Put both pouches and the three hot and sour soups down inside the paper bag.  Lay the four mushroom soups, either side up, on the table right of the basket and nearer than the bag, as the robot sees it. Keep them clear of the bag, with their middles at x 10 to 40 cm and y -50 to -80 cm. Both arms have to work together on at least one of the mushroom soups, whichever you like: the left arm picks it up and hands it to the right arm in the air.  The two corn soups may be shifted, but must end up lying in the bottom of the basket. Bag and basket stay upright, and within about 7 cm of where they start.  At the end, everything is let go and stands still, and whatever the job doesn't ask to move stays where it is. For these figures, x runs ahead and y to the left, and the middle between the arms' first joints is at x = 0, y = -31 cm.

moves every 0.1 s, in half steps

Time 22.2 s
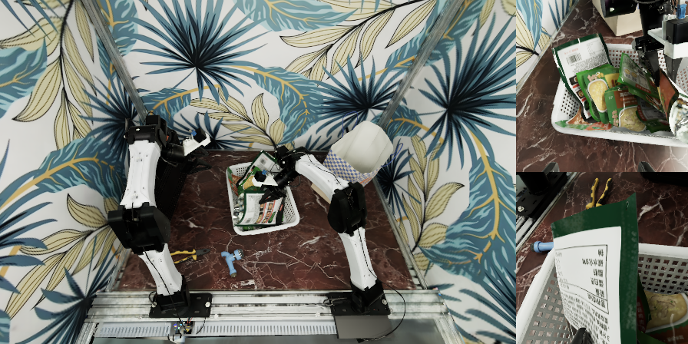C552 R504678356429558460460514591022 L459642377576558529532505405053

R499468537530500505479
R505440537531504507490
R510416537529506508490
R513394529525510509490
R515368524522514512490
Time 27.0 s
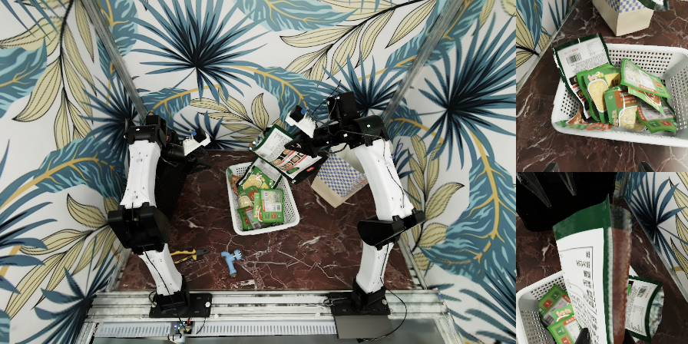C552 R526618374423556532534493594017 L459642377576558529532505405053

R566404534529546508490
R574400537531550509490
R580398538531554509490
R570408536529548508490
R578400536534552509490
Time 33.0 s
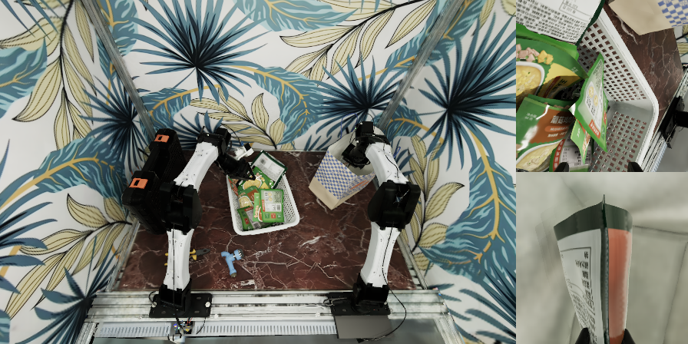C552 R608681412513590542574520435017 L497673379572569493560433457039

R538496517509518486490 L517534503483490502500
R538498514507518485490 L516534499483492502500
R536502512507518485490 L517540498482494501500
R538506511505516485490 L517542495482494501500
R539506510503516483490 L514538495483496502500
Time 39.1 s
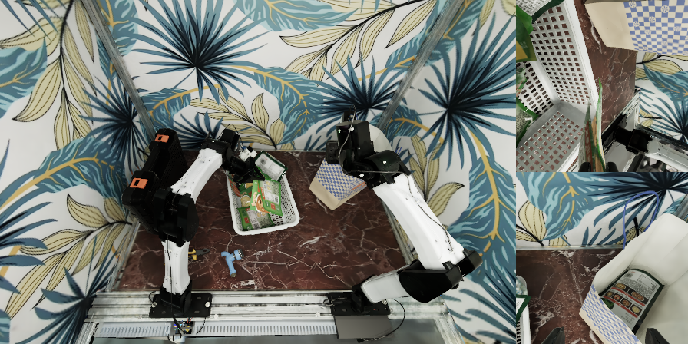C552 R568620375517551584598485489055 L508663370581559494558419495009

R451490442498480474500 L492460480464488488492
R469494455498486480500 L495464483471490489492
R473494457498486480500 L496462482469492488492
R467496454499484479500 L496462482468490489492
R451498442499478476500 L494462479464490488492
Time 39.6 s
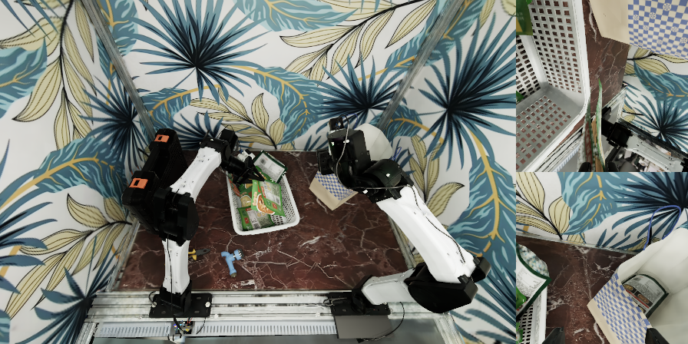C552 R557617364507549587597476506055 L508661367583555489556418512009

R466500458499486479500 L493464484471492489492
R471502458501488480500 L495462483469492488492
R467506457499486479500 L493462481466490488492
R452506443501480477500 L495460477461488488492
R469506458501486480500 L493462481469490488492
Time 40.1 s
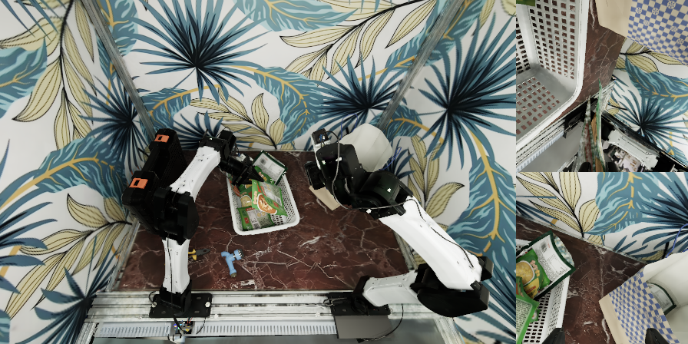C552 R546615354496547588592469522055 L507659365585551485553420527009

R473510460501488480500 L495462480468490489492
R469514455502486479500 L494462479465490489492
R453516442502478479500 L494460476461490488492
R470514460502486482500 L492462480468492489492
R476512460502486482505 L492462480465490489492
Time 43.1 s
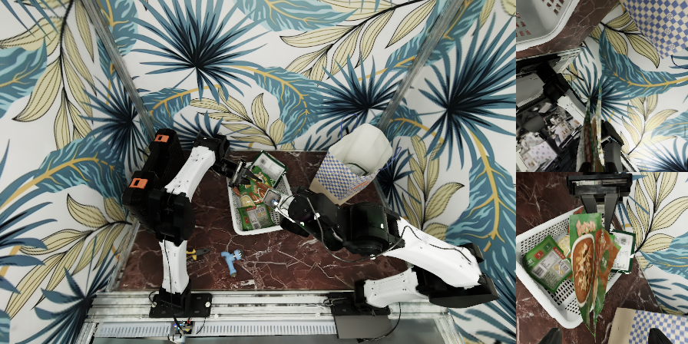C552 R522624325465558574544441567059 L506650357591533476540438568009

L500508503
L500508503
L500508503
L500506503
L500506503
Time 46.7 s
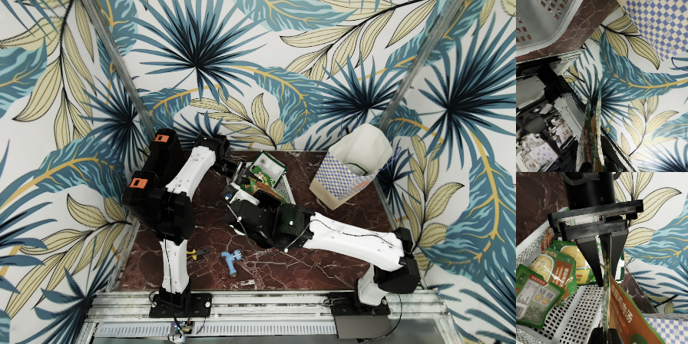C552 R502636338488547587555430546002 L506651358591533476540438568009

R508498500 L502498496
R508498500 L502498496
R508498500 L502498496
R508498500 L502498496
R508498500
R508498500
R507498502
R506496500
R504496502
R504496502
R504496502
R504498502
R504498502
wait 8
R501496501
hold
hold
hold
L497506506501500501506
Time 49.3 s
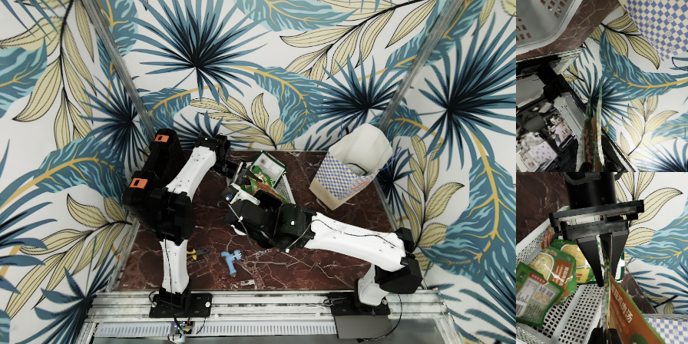C552 R502636337488548587554430546002 L506651358591533476540439568009

L498512513
L497518520
L496524525
L493526539501498499500
L491530552500496497500
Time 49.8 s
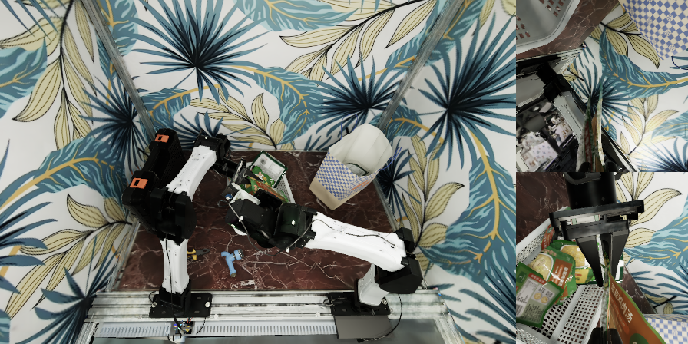C552 R502635338488548587554430546002 L506650358591532476540438568009

L491530552
L484516570502490493500
R497502494 L478502590503484489500
R497504491 L478504584505484490500
R496508487 L474514574502484493500
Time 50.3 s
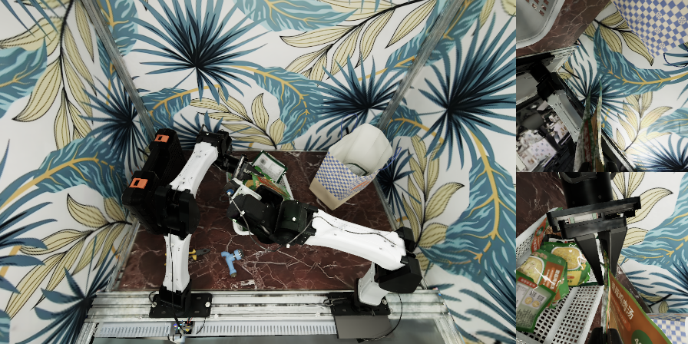C552 R503634340490545589556429543002 L507648361592530476538438568009

R495514483496496498499 L471522566500486494500
R495514483494496497499 L471522566503486494500
R495516483494496497499 L473522564503486494500
R493516481493496498499 L473524564503486494500
R493516481493496498499 L473524564503486494500
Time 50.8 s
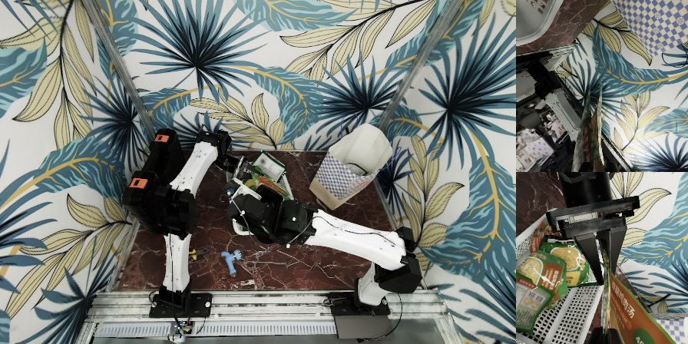C552 R503633340490545589556429542002 L507647362593529476538438569009

R493516481493496498499 L473524564504486496500
R493518481493496498499 L473526564506486495500
R493518481493496498499 L473526564506488495500
R493518481493496498499 L473526564507488496500
R496510490496498498499 L482516536504492499500
R499502496500500500499 L493504510503498500500
R500498500501502499499 L496500498501500501500
R499502499507498496499 L494500505510496499500
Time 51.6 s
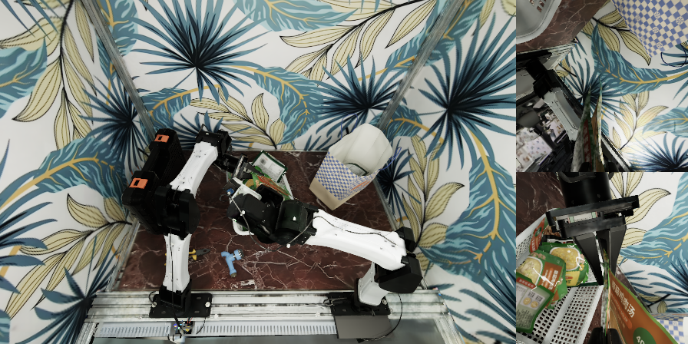C552 R504633340490545589555428543002 L507647361593529476537439570009

R500508500513494493499 L494500511516494496500
R501514504520492492499 L495498521523490492500
R501514510527492491499 L495492530527486491500
R500512514534492490499 L495486535531484487500
R499510520539492488499 L493480539537482484500
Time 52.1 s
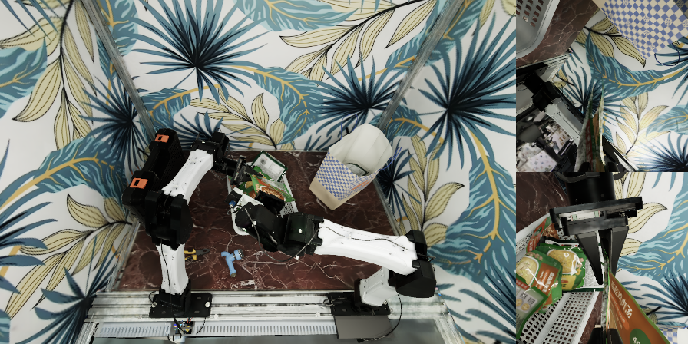C552 R504637339484537592547421540002 L507649362595528484531430564009

R501510524543490487499 L495476544540482481500
R502508526544490486499 L495472544542482480500
R505508528546490484499 L496468545544482477500
R505504531547490486499 L496464545546482476500
R506504533546490487499 L495462544547482477500
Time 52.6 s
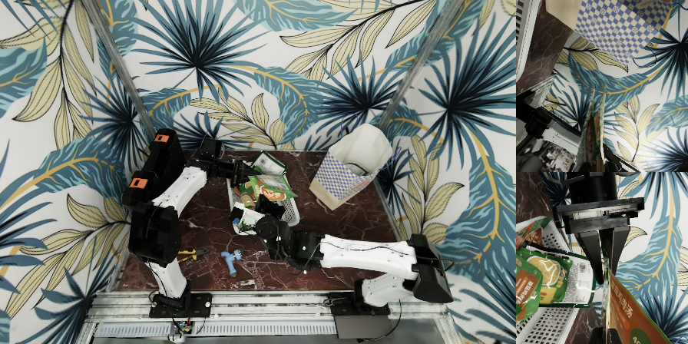C552 R505644341476518595533409525002 L506650366598521500518415550009

R506500533547490489499 L495458541547482477500
R508496531546488490499 L495456538547482477500
R508492529543488493499 L495454532546484479500
R506488524534492498499 L494458528539488483500
R504488521531492501499 L492460524534490484500
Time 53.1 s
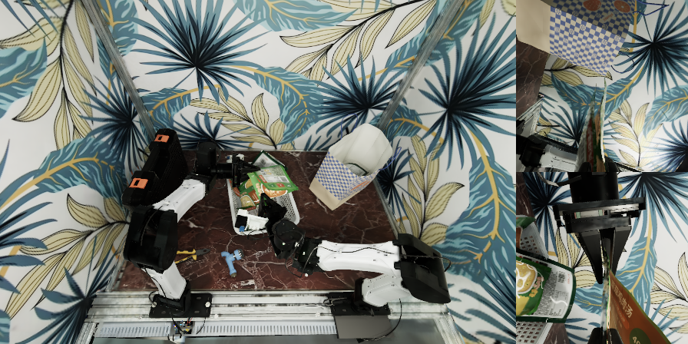C552 R507647345469501595521403508002 L505648370599510512505406534009

R504492518530492502499 L492464518533490485500
R502496517528492504499 L493470515531490487500
R504496516528490504499 L493472515531490487500
R505496517528490504499 L494470514533490488500
R505492511522492506499 L495472510529494489500
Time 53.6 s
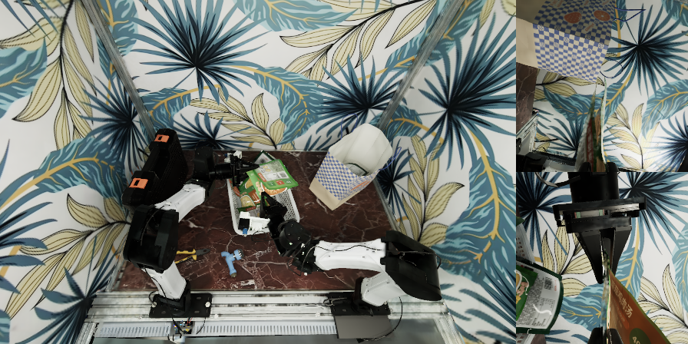C552 R507648347463492593516401498002 L504646373598503520499403523009

R505490509517494509499 L497474508523496492500
R504488504512496510499 L498476504519500493500
R504492504510498510499 L498480504514500495500
R504492504508498512499 L500484503514500495500
R504494504508498512499 L500484503513500496500
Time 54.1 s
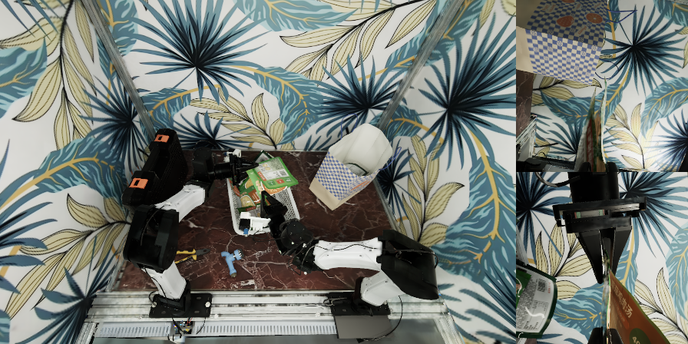C552 R507648348462489592515401494002 L504645373598501521497402519009

R503494503507498513499 L500486503513500496500
R504492502505498511499 L500486503510502496500
R503492500503498511499 L500488500510502496500
R503492500501498510499 L500490500509504497500
R501494499500500508499 L500494500507502499500
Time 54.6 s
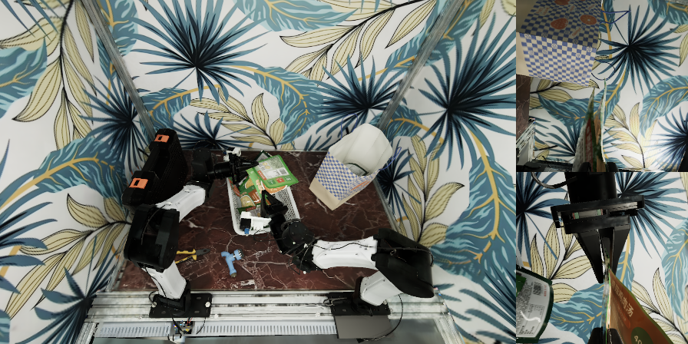C552 R507648348462486591517402492002 L504644374598499522495401516009

R501494499498500507499 L501496499
R501494499498500507499 L501496499
R501496499498500507499
R501496499
R501496499
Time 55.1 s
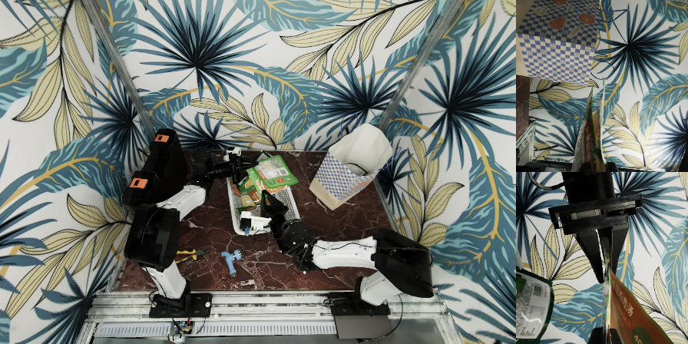C552 R507647348462485591519402492002 L504643374598498521495401515009

R501496499
R501496499
R501496499
hold
hold
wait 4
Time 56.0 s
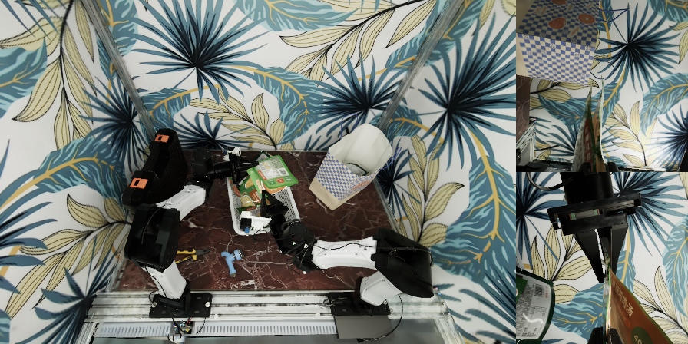C552 R507647348462485591520402493002 L504643374598498521495401515009

L500498500500502500514
L500498500500502500505
hold
R479494487504488496499 L497504511496492498495
R472496485504484493499 L497506514494492500500
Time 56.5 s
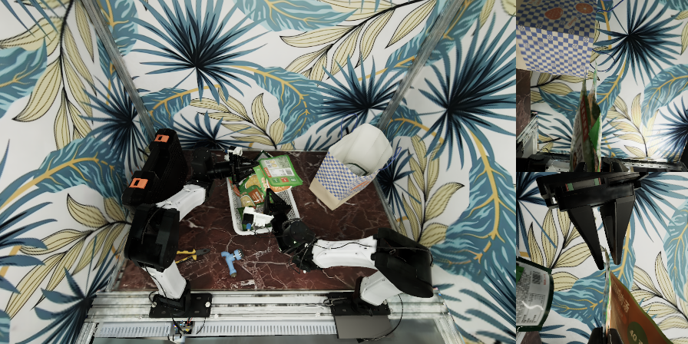C552 R511648350470486594521403492002 L504642372599498517496401513014

R473496487504484493499 L497506514494492500500
R478496488504486493499 L497506511494492500500
R478496488503486494499 L497506511494492500507
R481498488503488497499 L498506510494494500507
R486498491503492497499 L498506507496496501505
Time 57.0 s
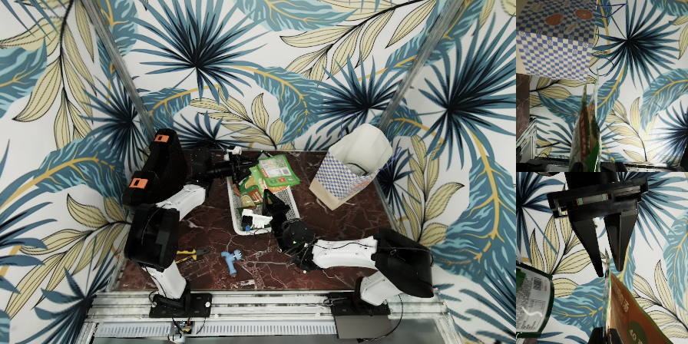C552 R509648349465486592519402492002 L504642373598498520495401513020

R493496496 L500506503
L500506500
L500504500
R504498502 L498504504
R504498502 L498502510
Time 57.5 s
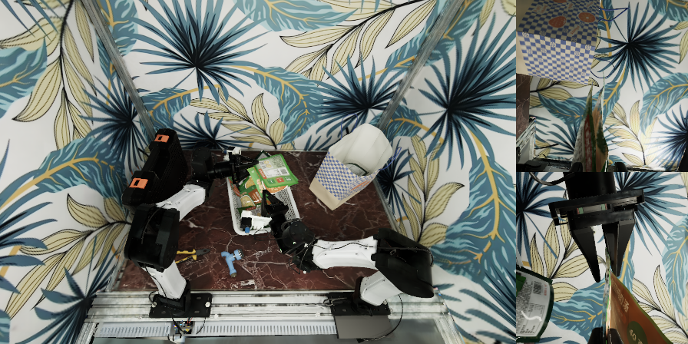C552 R508647349463486592518402492002 L504643374598499521495401515021

R504498502 L497502511
R504498502 L500502514
R504498502 L500504514
L500502511
L498502507
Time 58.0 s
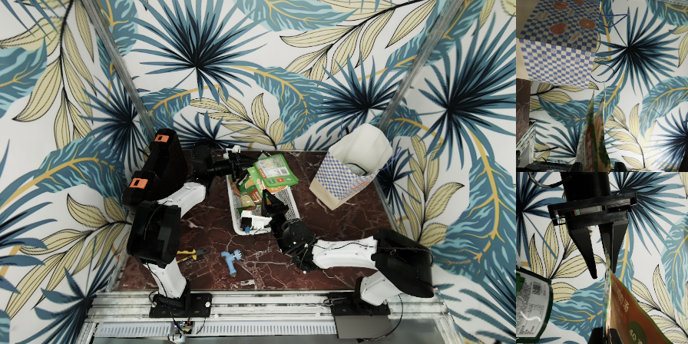C552 R508647349463485592519402492002 L503644377598499522495401516021

L500500503
hold
hold
hold
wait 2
L502500496
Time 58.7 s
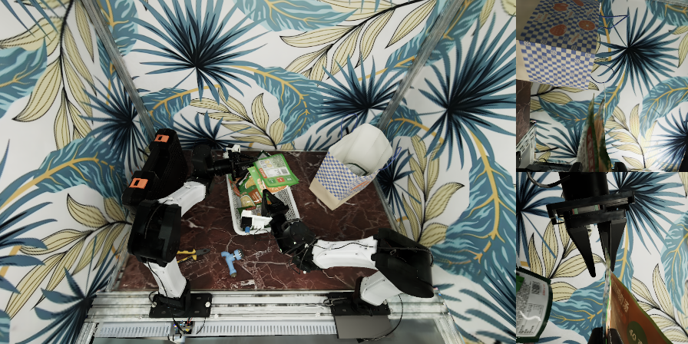C552 R508647349463485592519402492002 L503644377598499521495401515021

L502500496
hold
hold
hold
hold
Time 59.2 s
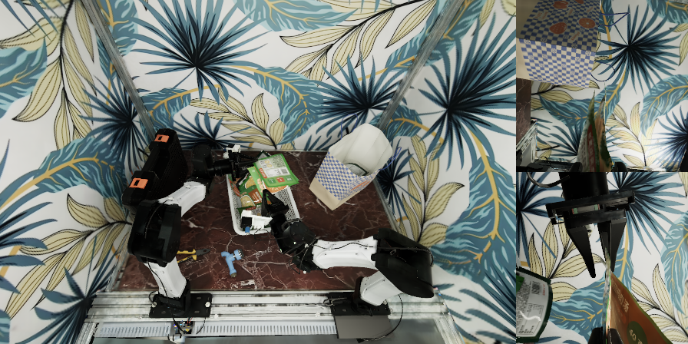C552 R508647349463485592519402492002 L503644377598499520496401515021

L500496500500500500479
L500494500500500500479
L500496500499500499492
R497492500
R497492500
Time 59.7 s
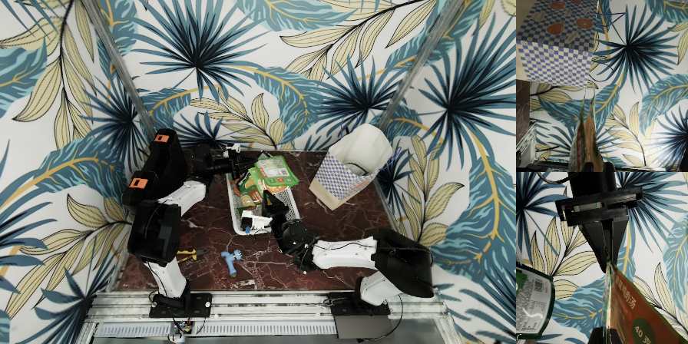C552 R509648349464486592519402492002 L503643377598498521495401514005

R497494500
R497494500 L500492500
R497494500 L499480501
R497496500 L497458506
R497496500 L495438510
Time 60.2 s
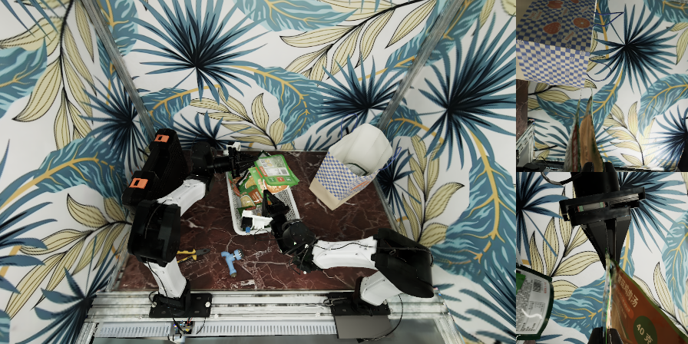C552 R509647349464485592519402492002 L503640378598498520495401514005

R497498500 L494448508
L494468503
L497488497
R497504500 L497490494
R497504500 L497488494
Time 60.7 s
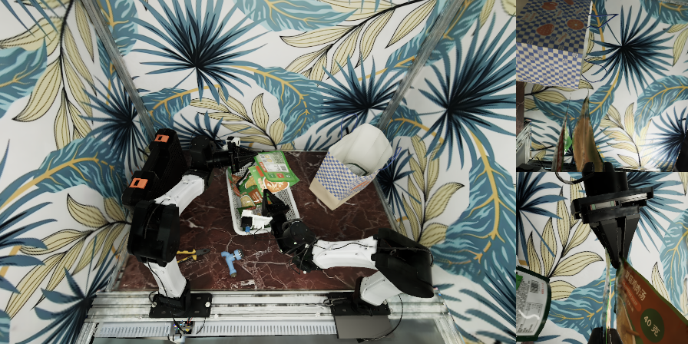C552 R509647349464484592520402491002 L503636379598499520495401515004

R497504500 L497486494
R497506500 L497486494
R497506500 L497484494
R499506501 L499484496
R499506501 L499488496
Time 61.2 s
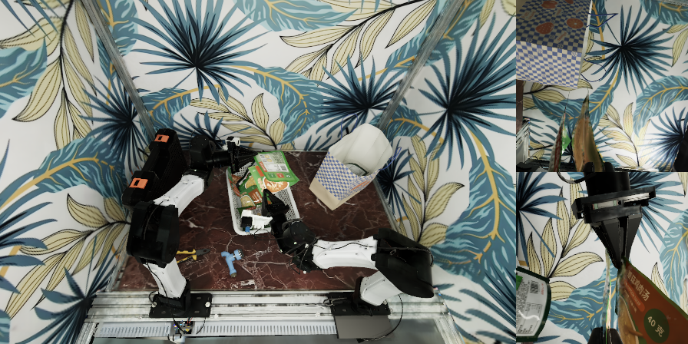C552 R509647349464484592520402491002 L503635379598499520495401516004

R499504501 L499492499
R499504501
hold
hold
hold
L489472500
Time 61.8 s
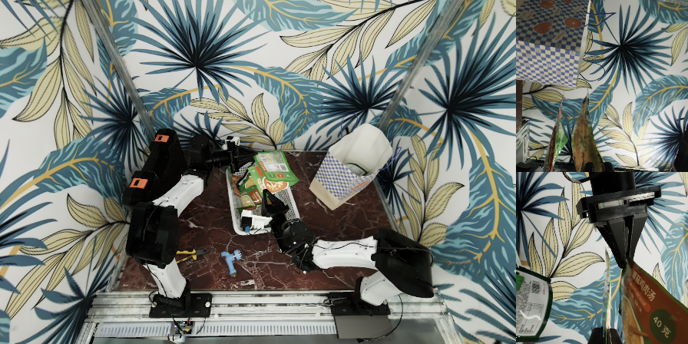C552 R508647349464485592519402492002 L503634379598498520495401516004

L477444499
L470426498
R531502501500506500499 L455436490503500500497
R562504502500514500499 L444460484499500501497
R591504500500520500499 L434484483496500501497
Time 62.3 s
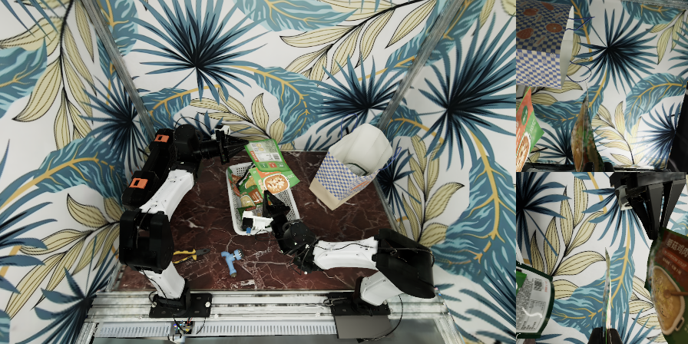C552 R511649348464486592518402492002 L493621379597497523494401511004

R585498500500520503499 L451498489493500501497
R586474507503522509499 L449500484
R586462512503524511499 L442500483496502501497
R592460515502526514499 L433500481
R581448522501526518499 L451502486
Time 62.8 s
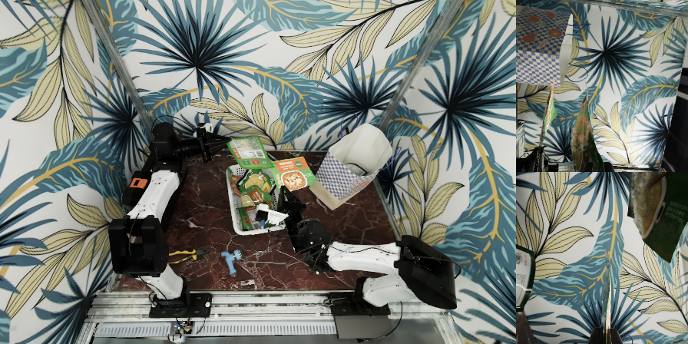C552 R524642350476482595524404488002 L480618377596497527494401511004

R567444527498524521499 L482508487
R557436534498522524499 L505514490497506500497
R542446527498518521499 L507516493
R547446527499516523499 L507516496
R553450530498518524499 L507516496
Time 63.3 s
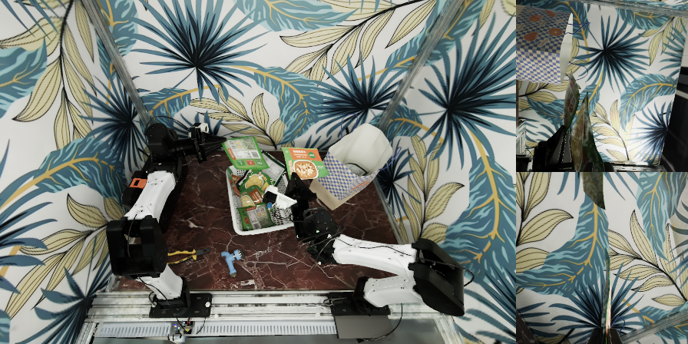C552 R532631356489480597535408485002 L477618376597497525494401512004

R561440538499520528499 L507514496
R568434540499522534499 L507508499
R572438542499522537499 L504504499
R572448539499520534499
R575458539499520534499
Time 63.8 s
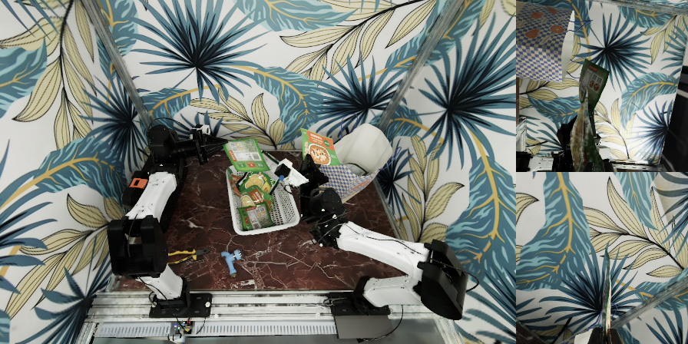C552 R542620366506479598551416479002 L478619376597497524494401512004

R577462540498520535499
R574466537498518532499
R575470539498520535499
R575478542498520535499
R570486539496518531499
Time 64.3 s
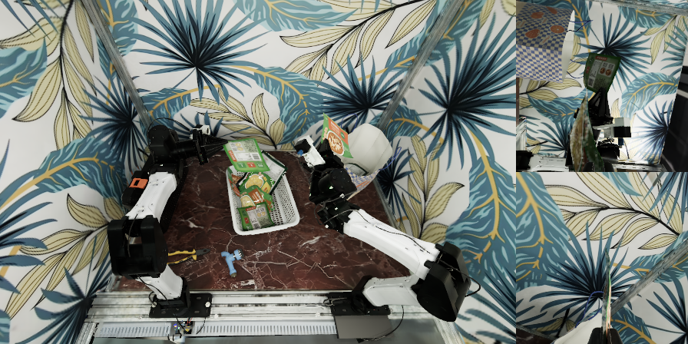C552 R556611374523481595564429470002 L478619376597497524494401512004

R571496543495518532499
R571506546493518534499
R563508540493518531499
R567512539493518534499
R571516540493520537499
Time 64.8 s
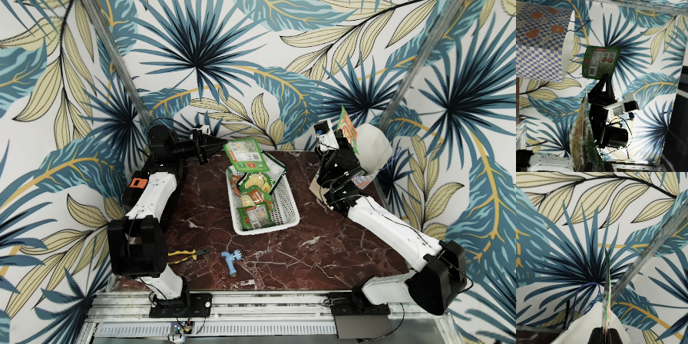C552 R569610383536488592574443464002 L478619376597497524494401512004

R566516534493518531499
R568522534493518534499
R570528533492520538499
R557524526493516531499
R560532526492518535499
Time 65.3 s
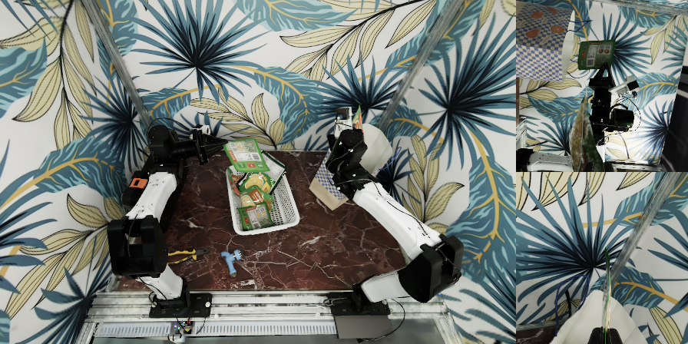C552 R581611391548499588580459455002 L478619376597497524494401512004

R563542526489518538499
R567552530486520546499
R571564529483520549499
R562578524482518550499
R555588523479516550499
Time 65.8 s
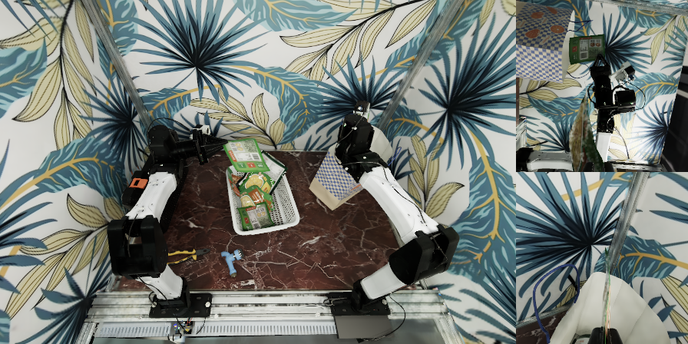C552 R593617398556518581583480448002 L478619376597497524494401512004

R548596518476516550499
R543598517475516552499
R539598512475516552499
R537600509475514552499
R534602507472514552499
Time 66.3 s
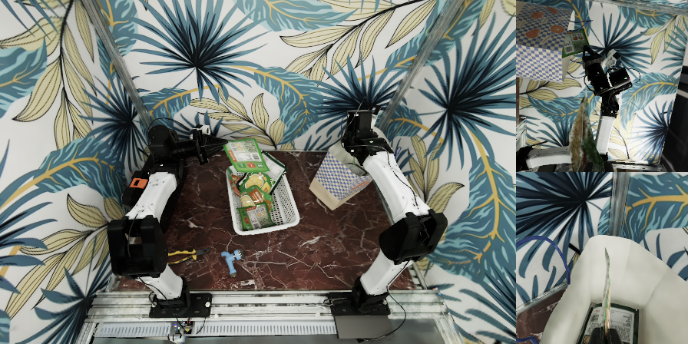C552 R602633403553545572581499441002 L478619376597497524494401512004

R530604505470512550499
R525604504470512550499
R521608499470512550499
R516608496470512550499
R511604495470510547499
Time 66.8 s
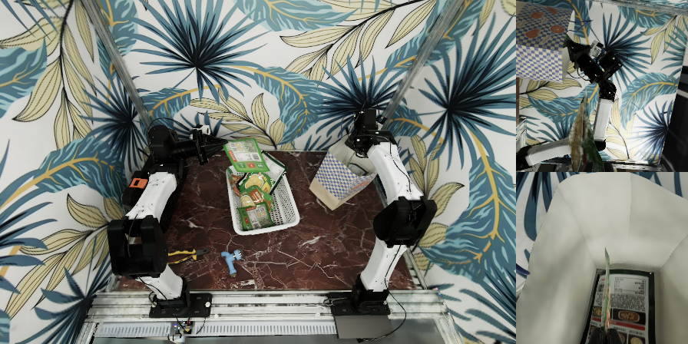C552 R607651407539570560574515434002 L478619376597497524494401512004

R506576492478506535499
R503566489479506531499
R502554487482506525499
R503550492484506524499
R507542490487504515499
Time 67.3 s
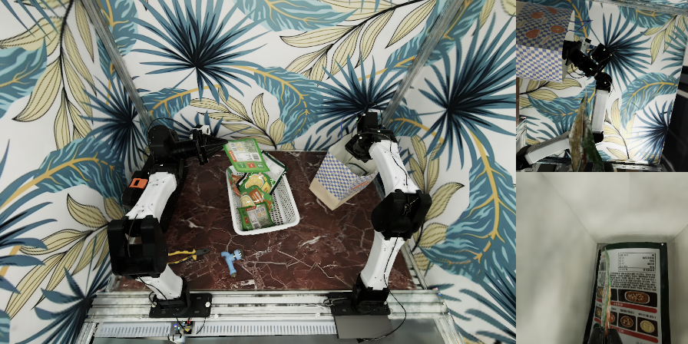C552 R607661407526582551568522430002 L478619376597497524494401512004

R506540489487504512499
R506534489487504510499
R507534490487504510499
R510536490487504510499
R512534489488504508499
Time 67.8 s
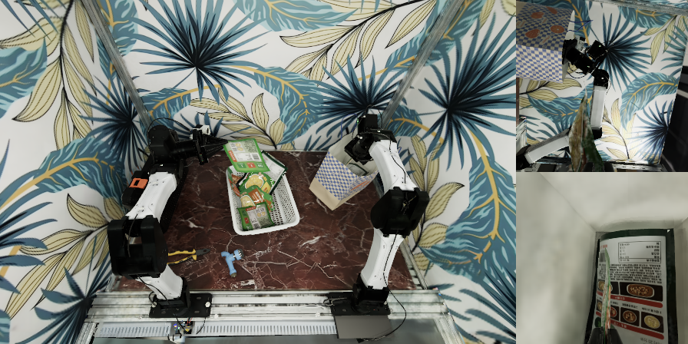C552 R607666407520586547565524428002 L478619376597497524494401512004

R510530488488502508499
R509528489490502507499
R509524489490502504540
R509520489490502501540
R509516489492502500527
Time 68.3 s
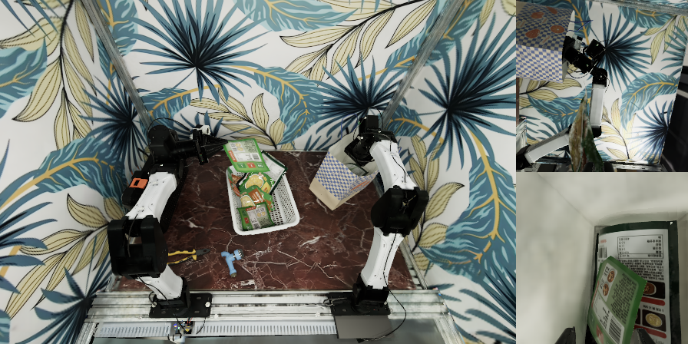C552 R607668407517587546564526427040 L478619376597498524494401512004

R512514489493502498500
R510516488492502497500
R510516488492502497500
R510516488492502497500
R510514490493502498500
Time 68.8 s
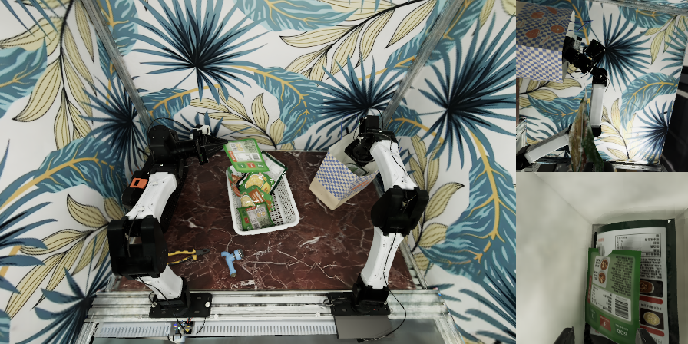C552 R607669406517588544563525427041 L478619376597498524494401512004

R507512493
R504506496
R503504497
hold
hold
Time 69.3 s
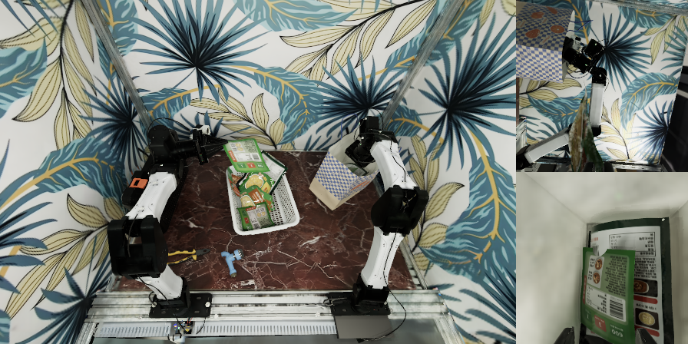C552 R608670406517589543563524426041 L478619376597498524494401512004

hold
hold
R500476503502488487500
R500450506504478475500
R491422503508468468500
R482398501512462464500
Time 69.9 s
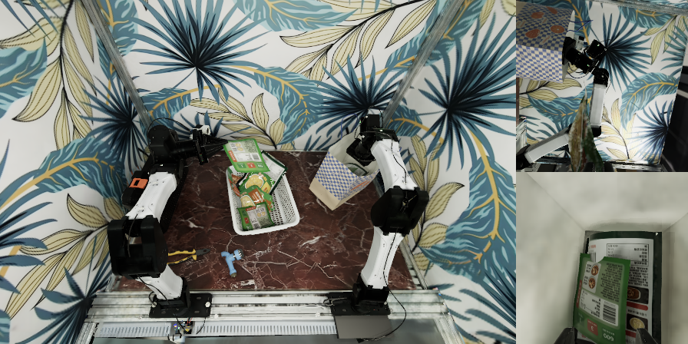C552 R609667406523587544570517431041 L478619376597498524494401512004

R477416497511470473500
R469402485513468476500
R464382476518468475500
R467384476519470479500
R454386469519468479500
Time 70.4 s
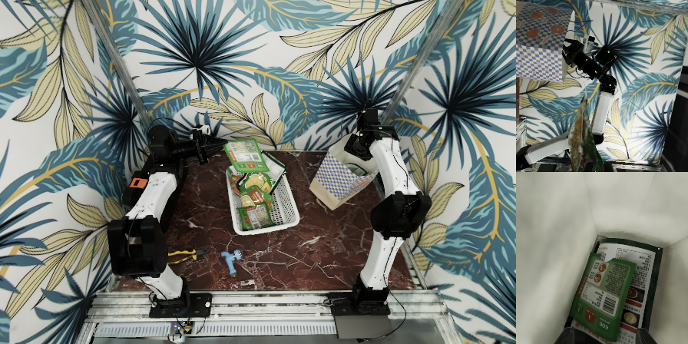C552 R604655404525582552584508446041 L478619376597498524494401512004

R450398462515466481500
R447412459512468481500
R441416452512466481500
R438422446512466483500
R437422442512466483500
